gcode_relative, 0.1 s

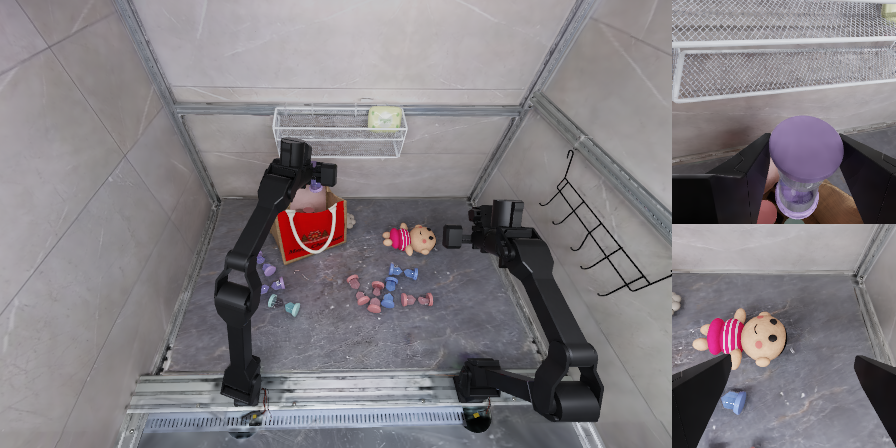R 353 -314 271, 74 -3 -67, -2 -100 1, 86. L 545 136 348, 86 -26 -43, -25 -97 8, 40. Camera -122 81 885, 63 -2 -77, -1 -100 2

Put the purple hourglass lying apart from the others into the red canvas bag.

T2 G91 G1 X2.7 Y2.5 Z-12.8 A1.0 B1.7 C0.1 S33.5
